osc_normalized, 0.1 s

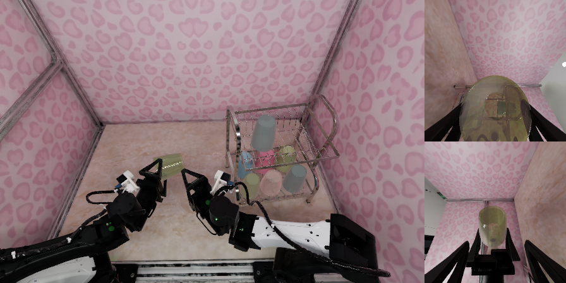R 222 12 265, 80 61 -2, -1 -2 -100, 88. L 261 99 271, 96 -29 -1, 1 -1 100, 83. Camera -132 -77 875, 64 1 -76, -1 -100 -2

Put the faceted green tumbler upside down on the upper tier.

[0.053, 0.040, 0.002, -0.007, 0.005, 0.004, -1.00, 0.000, 0.000, 0.000, 0.000, 0.000, 0.000, 0.10]
